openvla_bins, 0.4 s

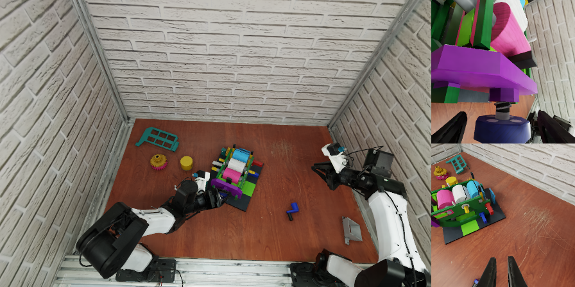R 361 86 777, -54 -19 82, 78 -48 40, 15. L 27 207 849, 82 -7 56, 51 -34 -79, 79. Camera 905, 4 -61 -79

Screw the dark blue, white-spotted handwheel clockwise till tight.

128 128 128 128 128 128 40 128 128 128 128 128 128 221
